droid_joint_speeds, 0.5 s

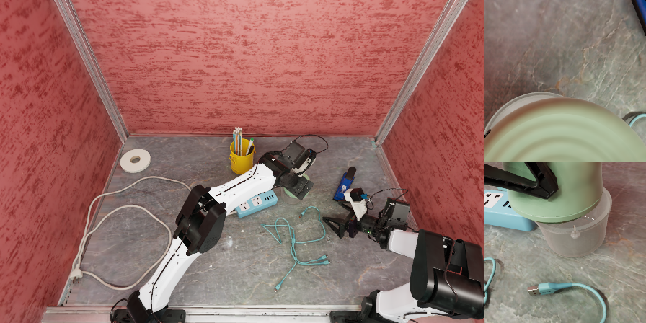R joints -18 85 25 14 -58 -33, 315 -260 96, 62 68 -39, 70 -70 -12, 95. L joints -47 137 123 -40 1 -1, 412 -143 121, 39 -45 -80, -73 -68 2, 85. Camera -127 56 885, 64 -1 -77, 0 -100 1

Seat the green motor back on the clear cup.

[-0.02, 0.00, 0.01, -0.01, -0.02, -0.02, 0.00, 0.00, 0.01, 0.02, -0.02, 0.01, 0.01, 0.17]
